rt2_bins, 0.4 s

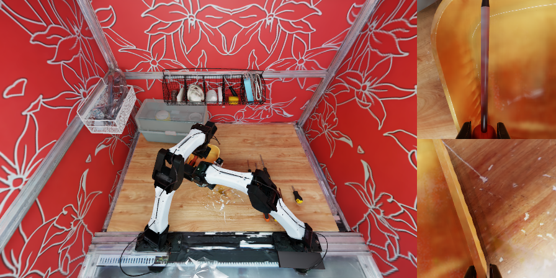R 299 69 60, 51 -23 -83, -61 -77 -16, 9. L 413 147 99, 17 22 -96, -40 -87 -27, 21. Camera -124 78 890, 64 1 -77, 0 -100 -1

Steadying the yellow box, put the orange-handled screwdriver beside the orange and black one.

0 128 128 128 128 128 128 255 128 127 128 128 128 128 255
